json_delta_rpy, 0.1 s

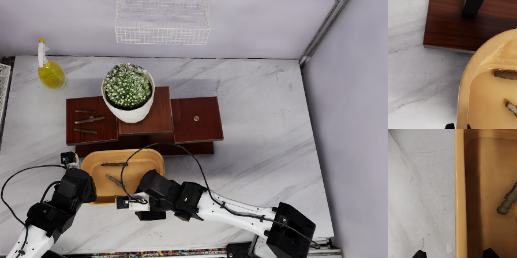R 164 60 113, 11 59 -80, 99 0 14, 45. L 240 217 119, 58 -7 -81, 6 -99 14, 6. Camera -26 19 1145, 37 -13 -92, -9 -99 10

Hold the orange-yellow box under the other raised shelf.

{"right": {"position": {"x": 0.1, "y": 0.1, "z": 0.6}}, "left": {"grip": 0.01}}
